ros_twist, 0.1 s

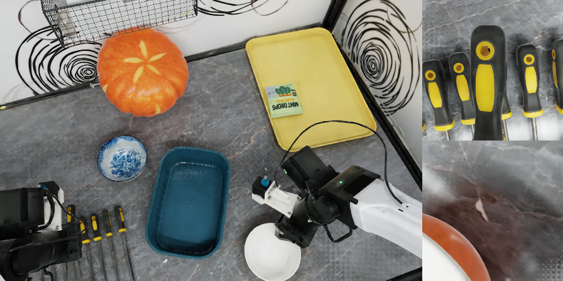R 214 -187 48, -2 31 -95, 55 -79 -26, 26. L 329 247 79, 25 -3 -97, -14 -99 0, 5. Camera 148 -3 754, 41 -13 -90, -31 -95 0

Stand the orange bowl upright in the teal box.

right_twist: {linear: {x: 0.000, y: 0.007, z: 0.002}, angular: {x: 0.00, y: 0.01, z: 0.03}}
right_gripper: {position: 0.000}
left_twist: {linear: {x: -0.015, y: 0.140, z: -0.026}, angular: {x: 0.01, y: -0.01, z: 0.14}}
left_gripper: {position: 0.000}
